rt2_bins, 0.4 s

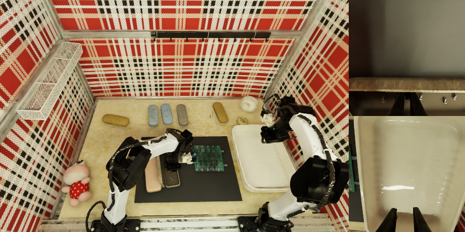R 314 -361 174, 16 2 -99, 9 -100 0, 20. L 260 75 20, -3 8 -100, -99 -15 2, 9. Camera -128 80 895, 64 -3 -77, -2 -100 1

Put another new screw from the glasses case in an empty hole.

0 128 128 128 128 128 128 200 128 128 128 128 128 128 255
